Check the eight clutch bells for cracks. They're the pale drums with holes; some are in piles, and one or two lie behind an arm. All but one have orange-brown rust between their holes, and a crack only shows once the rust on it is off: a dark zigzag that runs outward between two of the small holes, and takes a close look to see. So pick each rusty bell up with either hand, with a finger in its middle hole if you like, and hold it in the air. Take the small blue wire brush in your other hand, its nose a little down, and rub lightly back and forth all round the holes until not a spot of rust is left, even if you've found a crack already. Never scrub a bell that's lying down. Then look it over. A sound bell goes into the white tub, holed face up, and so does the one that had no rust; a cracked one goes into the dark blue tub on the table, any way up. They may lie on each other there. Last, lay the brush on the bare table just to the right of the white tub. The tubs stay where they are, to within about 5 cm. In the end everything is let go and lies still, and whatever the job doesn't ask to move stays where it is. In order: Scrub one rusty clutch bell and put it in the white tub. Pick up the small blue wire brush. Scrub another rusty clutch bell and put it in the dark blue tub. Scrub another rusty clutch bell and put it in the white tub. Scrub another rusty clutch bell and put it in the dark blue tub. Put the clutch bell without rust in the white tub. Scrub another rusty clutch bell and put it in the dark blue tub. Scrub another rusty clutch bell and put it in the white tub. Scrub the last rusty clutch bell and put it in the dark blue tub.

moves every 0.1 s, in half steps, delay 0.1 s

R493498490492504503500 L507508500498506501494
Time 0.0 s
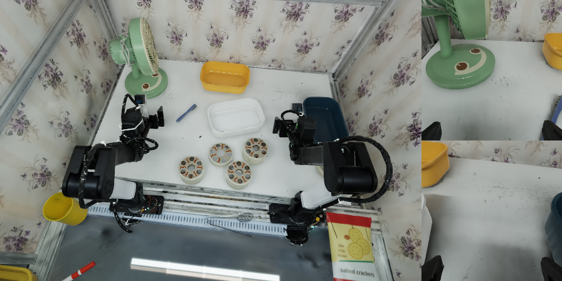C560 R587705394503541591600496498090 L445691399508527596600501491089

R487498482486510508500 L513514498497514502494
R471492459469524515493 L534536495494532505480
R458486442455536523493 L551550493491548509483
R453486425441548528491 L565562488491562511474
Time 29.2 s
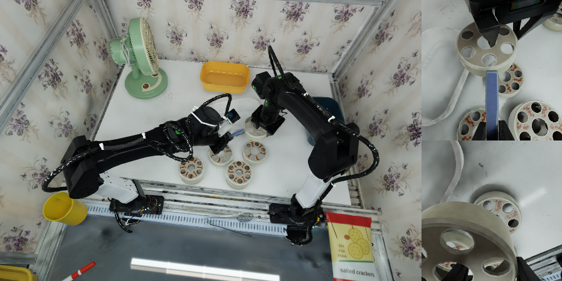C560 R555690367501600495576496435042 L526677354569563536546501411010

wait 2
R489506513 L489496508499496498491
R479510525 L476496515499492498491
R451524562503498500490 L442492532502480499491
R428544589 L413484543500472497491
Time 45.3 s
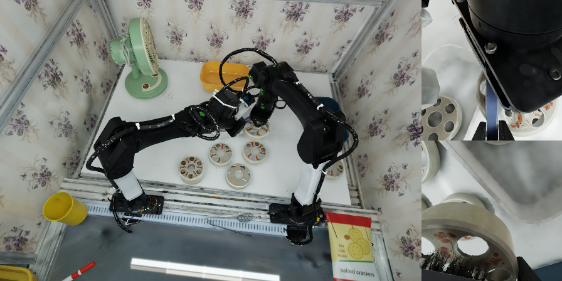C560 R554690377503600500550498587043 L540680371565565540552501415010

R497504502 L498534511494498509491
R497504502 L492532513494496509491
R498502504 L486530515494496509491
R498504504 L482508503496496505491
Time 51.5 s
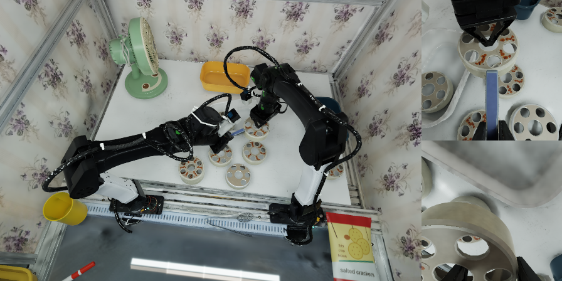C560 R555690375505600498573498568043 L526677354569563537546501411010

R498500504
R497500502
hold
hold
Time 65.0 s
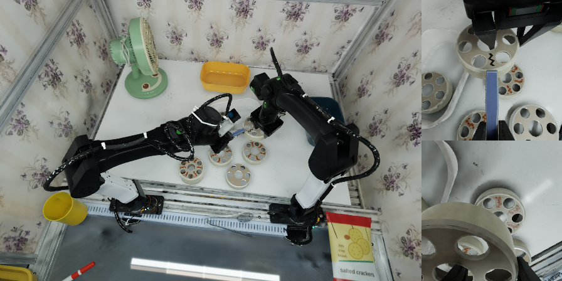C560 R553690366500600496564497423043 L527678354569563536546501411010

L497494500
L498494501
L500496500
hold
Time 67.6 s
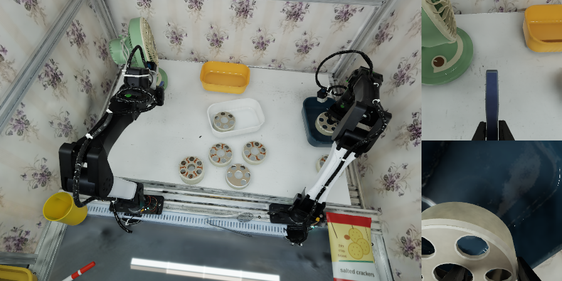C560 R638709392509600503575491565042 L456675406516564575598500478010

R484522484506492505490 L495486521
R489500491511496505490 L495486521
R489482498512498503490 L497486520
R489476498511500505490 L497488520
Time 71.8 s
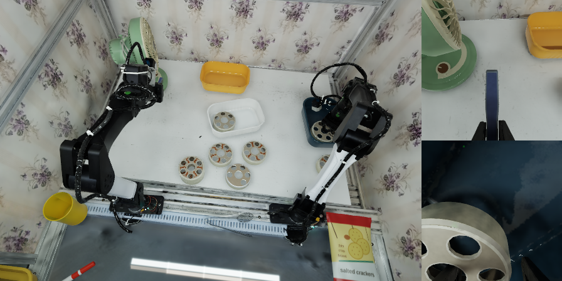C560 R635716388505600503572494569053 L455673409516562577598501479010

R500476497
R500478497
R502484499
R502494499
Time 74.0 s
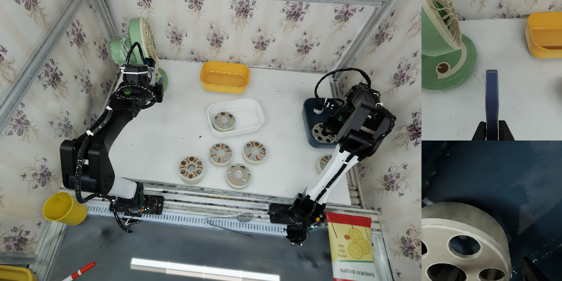C560 R636719387498600507573496568053 L455673409516562577598501479010

R487516507504498509500
R491516504502498506500
R492516503502498506500
R493516500
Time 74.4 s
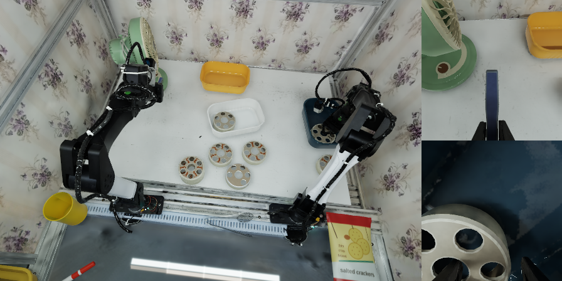C560 R635719387496599510573497568053 L455673409516562577598501479010

R494516499
R494514499
R496512501
R498510501
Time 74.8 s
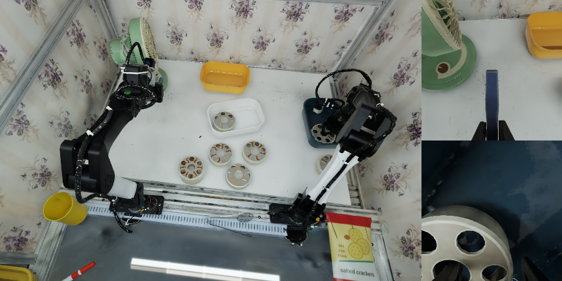C560 R635720387494599510573497569053 L455673409516562577598501479010

R500510500
R500510500
R498510501
R498510501
R499510498
R499508498
R502506499
R500504497
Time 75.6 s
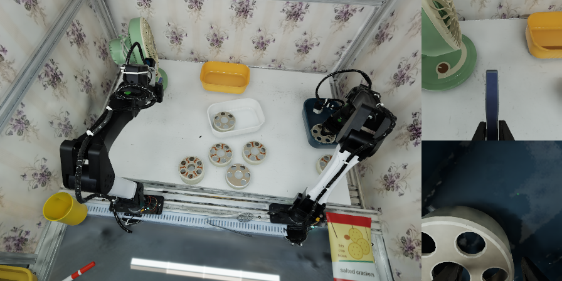C560 R635720387493599510573498569053 L455673409516562577598501479010

R500504497
R499504498
R500504497
R502504499
R502504499
R500498500
R500494500
R500482500
R500470500
R502458499494500495500
R503446500490500490500
R502446499487500485500
R501452494483500483500
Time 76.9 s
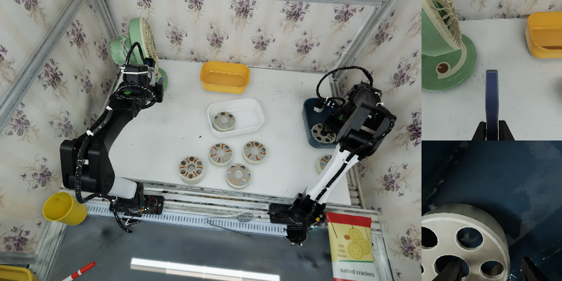C560 R635718388494600508573499569053 L455673409516562577598501479010

R499466488485500486500
R503474483487502489500
R504478482493502493500
R505478486495502494500
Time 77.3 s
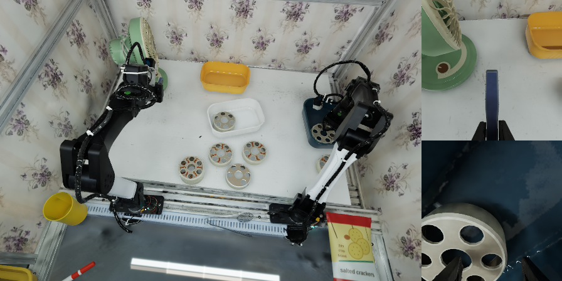C560 R635715389498600504572499569053 L455673409516562577598501479010

R503478490495500494500
R503478490495500494500
R503478493
R502478499
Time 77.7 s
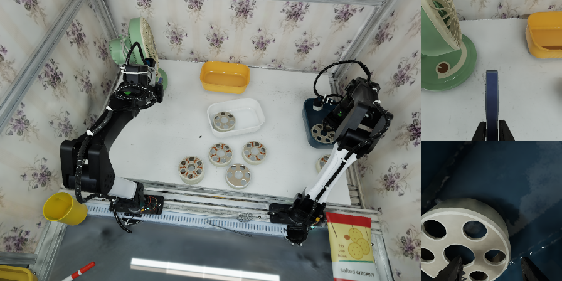C560 R635715387500600501573500569053 L455673409516562577598501479010

R501482502
R501484502
R501486504
R502488503
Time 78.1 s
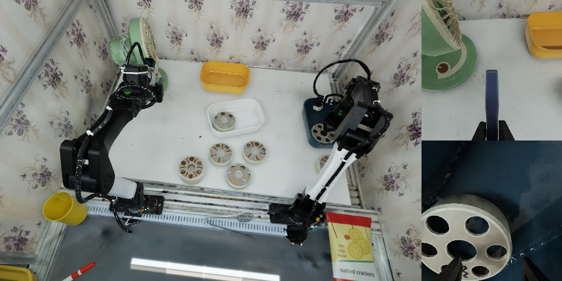C560 R635714387501600499573500569053 L455673409516562577598501479010

R501488504
R500490503
R500496503
hold
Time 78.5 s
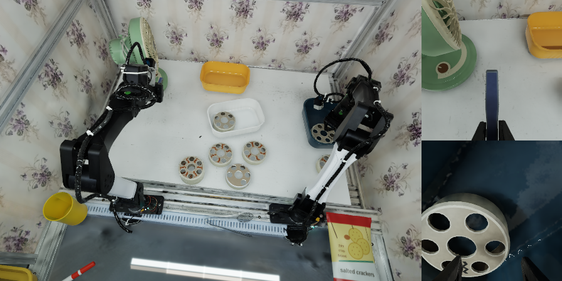C560 R635712387501600501573499569053 L455673409516562577598501479010

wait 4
R500484500
R500466500
R474438491501502502500
R446420480
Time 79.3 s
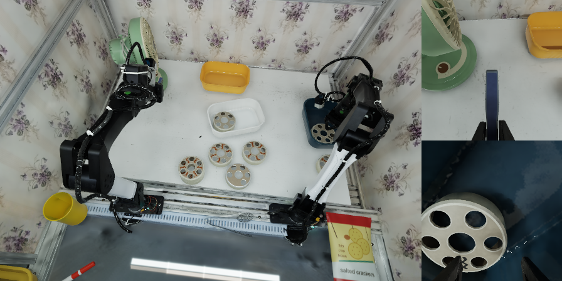C560 R635710388502600502573497569053 L455673409516562577598501479010

R395438460498506504500
R360466446496508505500
R340498432493510507500
R342512441495514506500
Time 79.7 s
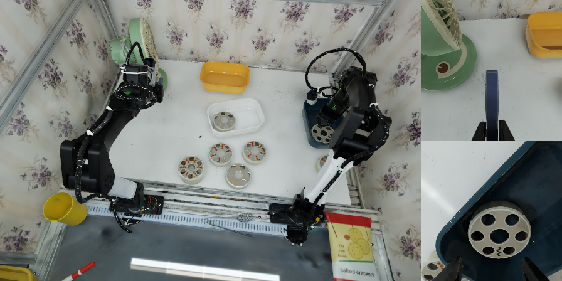C560 R619699382502600503572497569053 L455673409516562577598501479010

R350512453499518506500
R351510457504520505500
R351508457504522505500
R350508455502524506500
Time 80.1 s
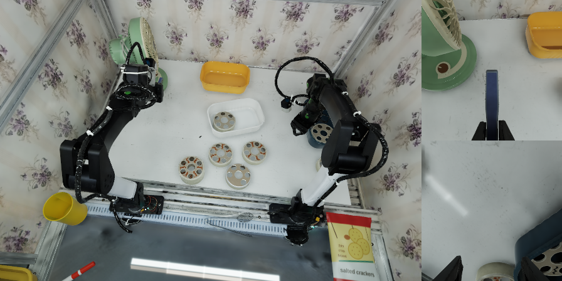C560 R592700373502600501573498569053 L455673409516562577598501479010

R350510455502524506500
R351512454499526506500
R350512453499526506500
R350510453499526506500
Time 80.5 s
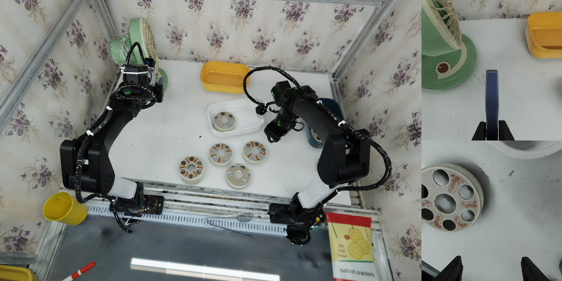C560 R566699365501600502574498567053 L455673409516562577598501479010

R351512450499528506500
R352512451498528504500
R349514458498528504500
R345514463498528504500
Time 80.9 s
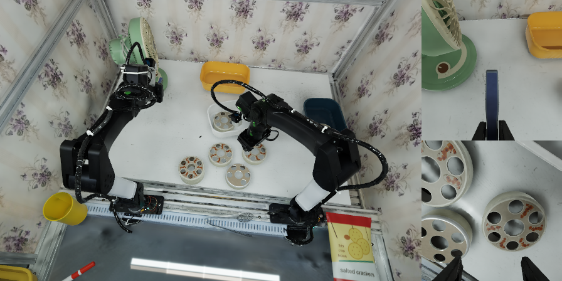C560 R541699355500600503577498564053 L455673409516562577598501479010

R344516462498528504500
R346516461497526502500
R347516462497526502504
R353516460496524501500
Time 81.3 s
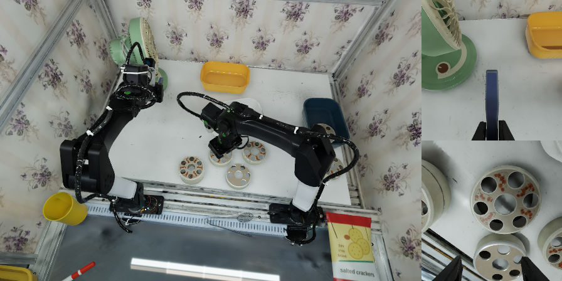C560 R514699347497600504581500559054 L455673409516562577598501479010

R385526464496522498500
R415536470495520496500
R459544485495516494500
R485544496495512494500
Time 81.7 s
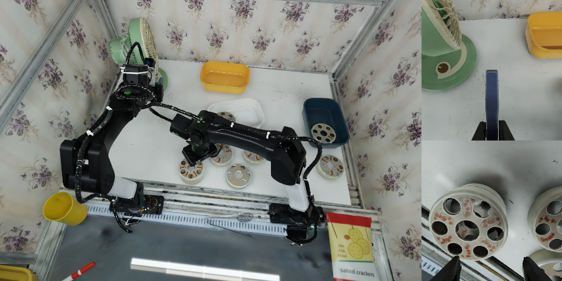C560 R493700340494600504584503554056 L455673409516562577598501479010

R498534504498510494500
R499528506498506494500
R500528507498504494500
R501528509498502494500
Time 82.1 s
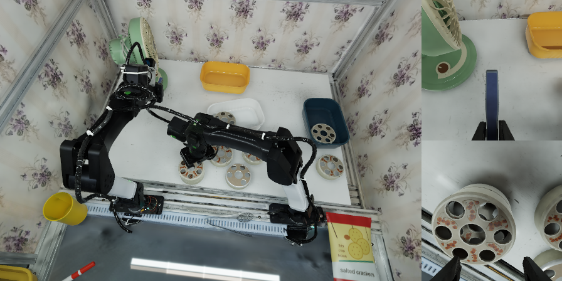C560 R492702340495600503586503551056 L455673409516562577598501479010

R500528510
R499528508
R497524507
R497512507
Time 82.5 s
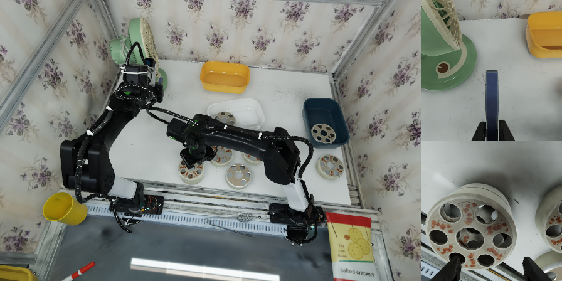C560 R493705340498600502586501551056 L455673409516562577598501479010

R497500507
R497496507
R499496506
R501496504
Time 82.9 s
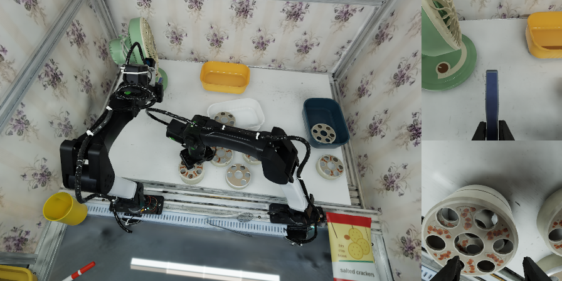C560 R492706340498600501586501551056 L455673409516562577598501479010

R501498504
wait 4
R506508501499502498500
R511518502498502497500
R511524502498502494500
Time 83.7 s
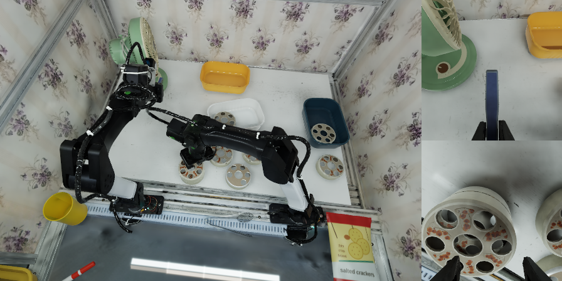C560 R492706341498600502586501550056 L455673409516562577598501479010

R510530497497502492500
R511534495496500491500
R510540493495500489500
R510538493495500489500
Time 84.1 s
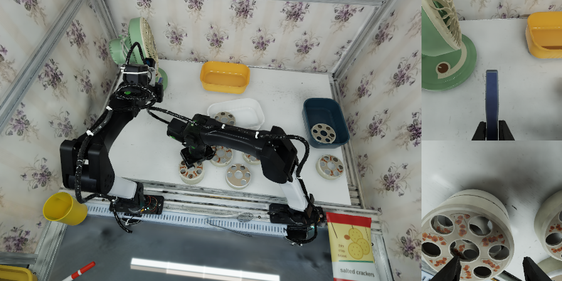C560 R492707341499600502587500550056 L455673409516562577598501479010

R510534493495500489500
R510528493496500491500
R508522494495500494500
R508516494496500495500
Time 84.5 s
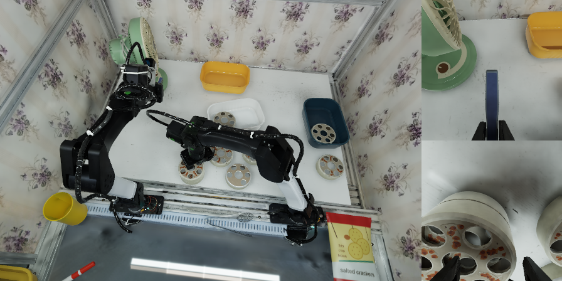C560 R493711341501600500587499550056 L455673409516562577598501479010

R508514494
R508514494
R508514494
R508514494
R508514494
R508512494
R506510495
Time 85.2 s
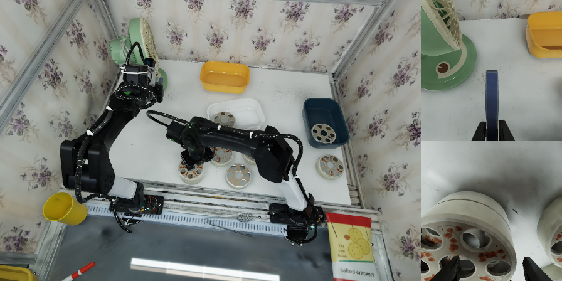C560 R493712341502600500587498550056 L455673409516562577598501479010

R502504496
hold
hold
hold
R499500498500500500460
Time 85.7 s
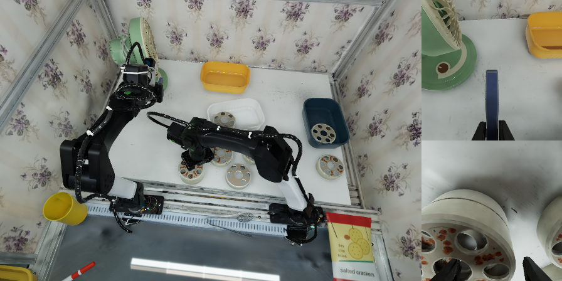C560 R494713341503600499587498550056 L455673409516562577598501479010

R499500498500500500460
R502500499499500498461
R500500497499498498461
R500500497499498498461
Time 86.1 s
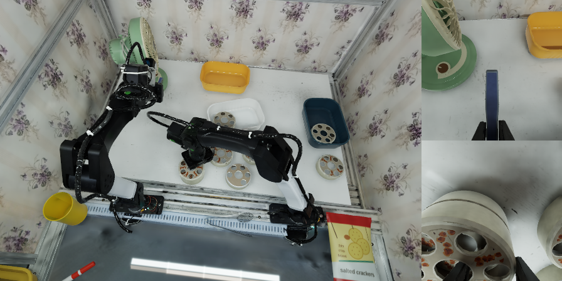C560 R493713341503600499587498549040 L455673409516562577598501479010

R500486497
R500474497
R504436499
R506400501
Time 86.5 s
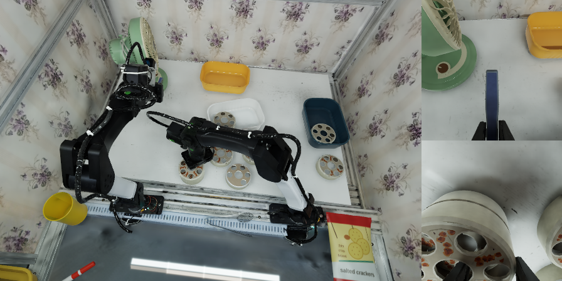C560 R493712341504600499587497549040 L455673409516562577598501479010

R542386524502490503490 L515500489500504500491
R574384548503480508490 L530502481500510500491
R613404569503472508490 L571504454500522500491
R633410579504466509490 L605506427500534500491
